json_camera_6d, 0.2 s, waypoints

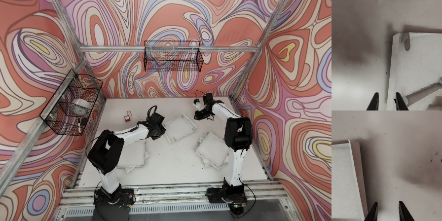R 229 52 1011, -31 34 89, 89 -24 40, 27. L -32 150 926, 26 23 94, 77 -64 -6, 22. Camera 871, 1 -64 -77
{"right": {"position": [0.229, 0.052, 1.011], "rotation": [-0.344, -0.910, 0.229, 0.886, -0.235, 0.399], "gripper": 0.027}, "left": {"position": [-0.032, 0.150, 0.926], "rotation": [-0.584, -0.737, 0.340, 0.769, -0.637, -0.061], "gripper": 0.022}}

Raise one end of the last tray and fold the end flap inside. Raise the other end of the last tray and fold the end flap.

{"right": {"position": [0.224, 0.045, 1.009], "rotation": [-0.350, -0.917, 0.192, 0.871, -0.243, 0.427], "gripper": 0.028}, "left": {"position": [-0.034, 0.144, 0.918], "rotation": [-0.593, -0.741, 0.315, 0.760, -0.644, -0.085], "gripper": 0.022}}
